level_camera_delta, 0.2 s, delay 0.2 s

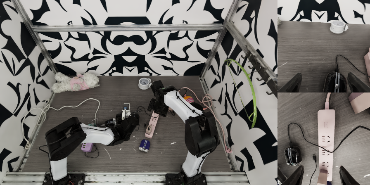R 105 780 478, -9 98 19, 93 15 -33, 63. L -58 800 482, 6 37 93, 100 -6 -4, 76. Camera 891, 0 78 63, 100 0 0

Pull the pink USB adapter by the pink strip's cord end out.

R490504483493499503501 L500500500500500500501
